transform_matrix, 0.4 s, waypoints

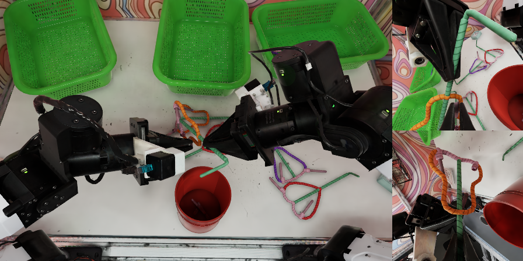R 176 -28 267, 3 81 -58, -30 -55 -78, 7. L 183 19 242, 24 -93 -29, -80 -2 -60, 5. Camera -16 15 690, 45 -3 -89, -1 -100 3
right matrix: 0.954 -0.299 0.030 0.176 -0.197 -0.547 0.814 -0.028 -0.227 -0.782 -0.580 0.267; gripper: 0.007
left matrix: -0.549 -0.799 0.245 0.183 -0.379 -0.024 -0.925 0.019 0.745 -0.600 -0.290 0.242; gripper: 0.005

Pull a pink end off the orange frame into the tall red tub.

right matrix: 0.973 -0.225 0.050 0.178 -0.167 -0.538 0.826 -0.033 -0.159 -0.812 -0.561 0.275; gripper: 0.004
left matrix: -0.520 -0.819 0.242 0.170 -0.361 -0.046 -0.931 0.031 0.774 -0.572 -0.272 0.251; gripper: 0.001
